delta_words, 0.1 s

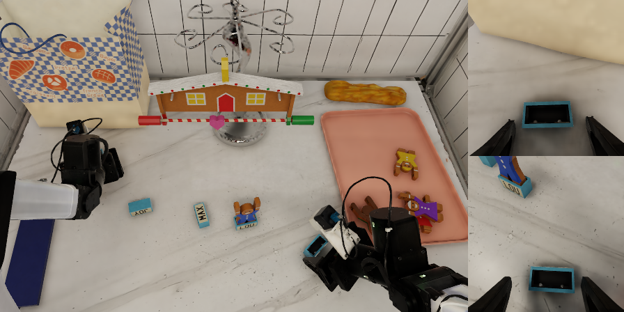R 180 677 229, -52 72 47, 69 3 72, 74. L -328 694 447, -28 61 74, 94 2 34, 73. Camera 714, 1 83 56, 100 -1 0

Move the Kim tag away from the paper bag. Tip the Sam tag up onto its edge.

R right 2 down 9 away 6 tipaway 1 cw 2 tipright 1 close 1 L left 2 up 1 away 8 tipaway 2 cw 1 close 1
